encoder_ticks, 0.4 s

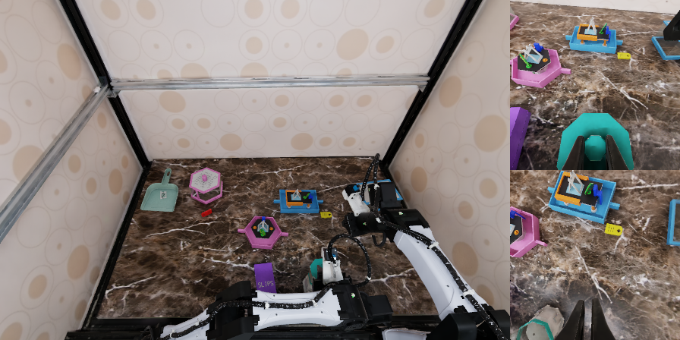R joints 5 76 65 -49 -13 -9, 327 -242 179, 47 26 -84, 33 -94 -11, 8. L joints -83 136 124 -73 -57 -87, 192 -154 144, 84 4 -55, 8 -100 5, 18. Camera -109 38 907, 67 2 -74, 2 -100 -1
2103,2913,2793,1495,1904,1942,8,1099,3593,3459,1219,1405,1058,18

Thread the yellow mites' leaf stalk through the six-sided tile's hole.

2029,2900,2780,1512,1865,1923,8,1084,3616,3480,1171,1379,1038,0
